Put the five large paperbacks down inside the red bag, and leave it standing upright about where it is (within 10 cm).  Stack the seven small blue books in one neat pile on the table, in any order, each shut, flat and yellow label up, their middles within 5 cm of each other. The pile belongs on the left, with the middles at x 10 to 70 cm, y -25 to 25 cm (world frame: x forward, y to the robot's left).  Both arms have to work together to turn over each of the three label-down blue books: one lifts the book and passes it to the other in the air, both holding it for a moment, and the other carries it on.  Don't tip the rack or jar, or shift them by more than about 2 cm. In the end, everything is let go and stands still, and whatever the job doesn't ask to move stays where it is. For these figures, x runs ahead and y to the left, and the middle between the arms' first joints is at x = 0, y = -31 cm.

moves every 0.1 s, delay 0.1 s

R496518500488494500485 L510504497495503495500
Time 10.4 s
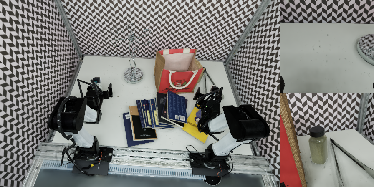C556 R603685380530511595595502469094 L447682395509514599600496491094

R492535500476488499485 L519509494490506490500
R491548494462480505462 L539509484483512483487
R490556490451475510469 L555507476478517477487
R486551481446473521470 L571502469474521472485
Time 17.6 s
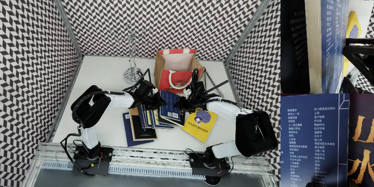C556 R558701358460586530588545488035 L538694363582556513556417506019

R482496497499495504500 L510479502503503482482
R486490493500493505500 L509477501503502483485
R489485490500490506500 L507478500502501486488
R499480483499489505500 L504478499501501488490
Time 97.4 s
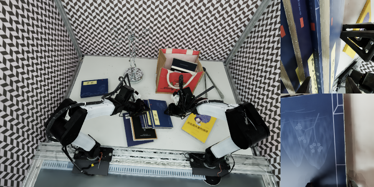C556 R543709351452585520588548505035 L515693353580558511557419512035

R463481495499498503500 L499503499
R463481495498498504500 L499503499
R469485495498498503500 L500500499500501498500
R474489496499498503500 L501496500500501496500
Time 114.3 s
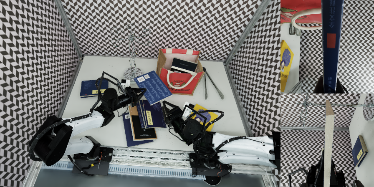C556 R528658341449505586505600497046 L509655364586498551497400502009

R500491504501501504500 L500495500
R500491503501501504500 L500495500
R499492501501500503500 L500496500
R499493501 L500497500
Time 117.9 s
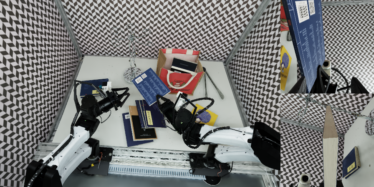C556 R521661354449505586541589519008 L482647357577490563494400492046

R480502509549492434492 L459526509490486501500
R480501509552491433492 L478526508489493501500
R479500509553490433492 L490522505491497500500
R480499509554489432492 L497520503492500500500
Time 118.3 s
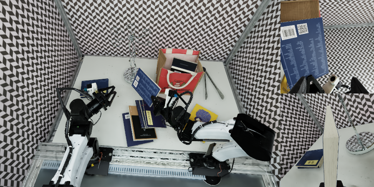C556 R518669359444506583580529552008 L471648360567492574496400493046

R479498508553488432492 L500519502493501500500
R480490509555488434492 L499518502493500499500
R480486509556487434492 L499517503494499499500
R481484509557488436492 L500510507497498500500
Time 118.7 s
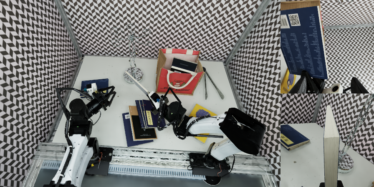C556 R514667365438504578566449555008 L471648360567492574496400493046

R481485509557488437492 L501503512499497500500
R482486509552490444492 L506502518500497500500
R484486509548491451492 L511499523501496499500
R488486506536494466492 L514502521500497499500
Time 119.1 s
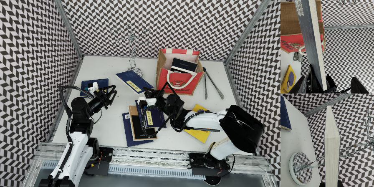C556 R509658370431501573519404519008 L473649363568493573496400495046

R491488505526496478492 L513505519499497500500
R495492502514497489492 L506507512498498500500
R498495501507498496492 L502510507496498500500
R500497500 L499507503
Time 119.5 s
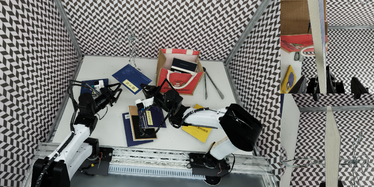C556 R507654372429499570501400500008 L477652367568496573496400498046

R500497500 L499506502
R500497500 L499506502
R500497500 L499506502
R500497500 L500507502
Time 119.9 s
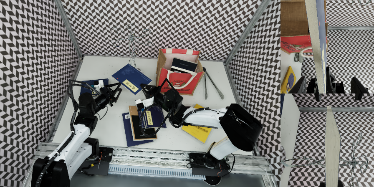C556 R507654372429499570500400499008 L477652367568496574496400498046

R500497500 L500507502
R500497500 L500507502
R500497500 L499507502
R500496500 L499506501
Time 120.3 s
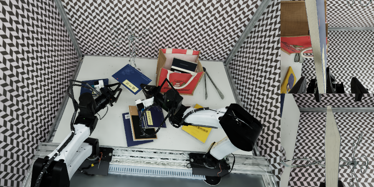C556 R507654372428499570500400499008 L477652368567496574496400499046

R500497500 L500504500
L500503500
L500503500
L500503500
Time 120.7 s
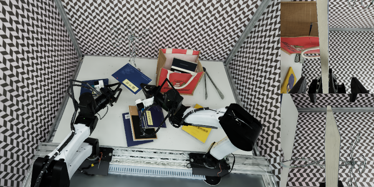C556 R507653372428498570501400498008 L477652368567497574496400499046

L500503499
L500503499
L500503499
L500503499
L500502499
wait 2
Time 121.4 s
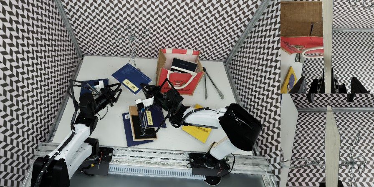C556 R507653372428498570501400498008 L477653368567497574496400500046

hold
L500497503502499500500
L500494507504497500500
L504493513504497500500
L508491518504497499500
L512489520504498499492
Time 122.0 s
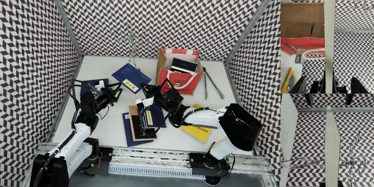C556 R507653372428498570501400498008 L479655370566498575496400501046

L515486521505499499492
L513482517506500498472
L511482512506501498476
R499498498 L507485507504501499473
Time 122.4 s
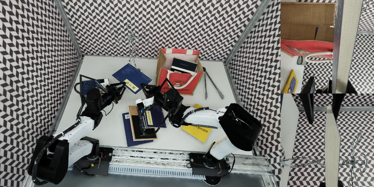C556 R508654373429499571501400499008 L483656375567499575496400502016

R499497498 L505491504502501499485
R499496498 L504493503501501500493
R499497498 L504495503501501500493
R499497498501500500519 L504494503501501500493
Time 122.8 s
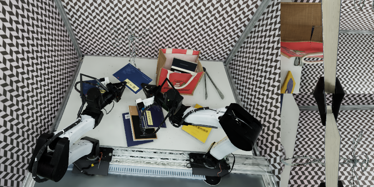C556 R508654373429499571501400499008 L483655375567498574495400501009

R499497498501500500519 L504494503
R505499492499500501535 L503494503
R510505487497500500520 L503491503
R523515477492500499510 L496497503502498501493
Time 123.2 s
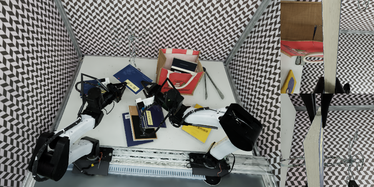C556 R508651372429495570504400497046 L484656375567500574496400504009

R532526471487501497500 L489503503501495503493
R538542466474501497500 L472513509497487505493
R539555465462501497500 L458520515495480506493
R534564473447502500500 L438524525493472506493
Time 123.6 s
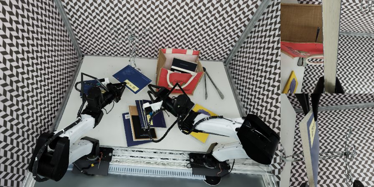C556 R519650361429497570510401507046 L479658378561504579498400507009

R529571481436504502500 L427528531490467507493
R527581488427509503495 L418531532489464507493
R529583490422514503495 L415532530488463508493
R530577488422519505500 L415527529489463508493
